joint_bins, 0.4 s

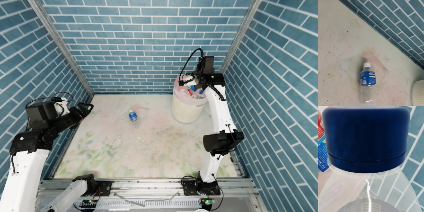R joints 4 112 135 -57 12 -102, 522 -302 366, 81 -14 -56, 58 24 78, 55. L joints 9 57 71 -47 17 -36, 298 306 326, 84 -15 -52, 25 -74 62, 94. Camera -55 -60 797, 64 -1 -77, -1 -100 1

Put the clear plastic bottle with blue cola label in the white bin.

128 129 130 127 129 128 94 128 128 128 128 128 128 253
